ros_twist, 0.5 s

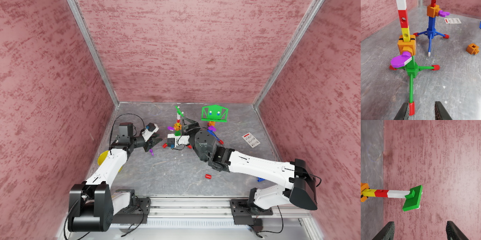R 295 45 324, 89 44 -11, 12 1 99, 60. L 299 177 191, 47 -78 -41, -86 -51 -2, 30. Camera -120 75 863, 63 -2 -78, 0 -100 3

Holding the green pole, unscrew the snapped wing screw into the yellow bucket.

right_twist: {linear: {x: 0.058, y: -0.026, z: -0.045}, angular: {x: -0.11, y: -0.18, z: 0.35}}
right_gripper: {position: 0.061}
left_twist: {linear: {x: 0.045, y: -0.009, z: -0.014}, angular: {x: 0.21, y: -0.59, z: -0.20}}
left_gripper: {position: 0.031}
